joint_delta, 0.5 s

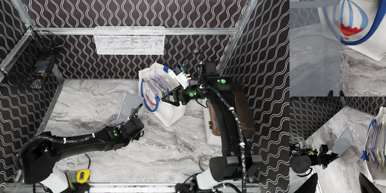R joints 3 88 103 -75 -50 -25, 311 -158 345, 27 79 -55, 75 -54 -39, 70. L joints -59 94 59 -14 -31 -27, 293 -5 123, 73 -20 -65, -31 -95 -5, 11. Camera -129 -55 885, 63 0 -78, 0 -100 0

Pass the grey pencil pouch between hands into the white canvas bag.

R495497507478464494501 L427436400775471695489
